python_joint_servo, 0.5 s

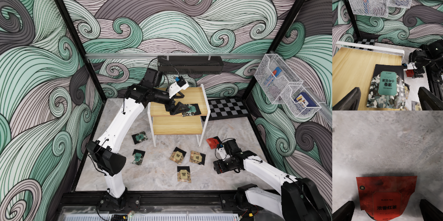R joints 15 66 24 -37 0 -1, 181 -257 14, 21 6 -98, 27 -96 0, 93. L joints -28 104 121 -58 46 28, 335 -10 392, 14 -88 -45, -98 -17 4, 84. Camera -131 74 890, 64 0 -76, 0 -100 0
right.servo_j([0.256, 1.145, 0.425, -0.637, -0.002, -0.013])
right.gripper.move(0.093)
left.servo_j([-0.481, 1.813, 2.118, -1.009, 0.795, 0.492])
left.gripper.move(0.084)

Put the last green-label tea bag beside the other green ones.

right.servo_j([0.248, 1.040, 0.557, -0.768, -0.013, 0.012])
left.servo_j([-0.477, 1.865, 2.152, -1.063, 0.811, 0.606])
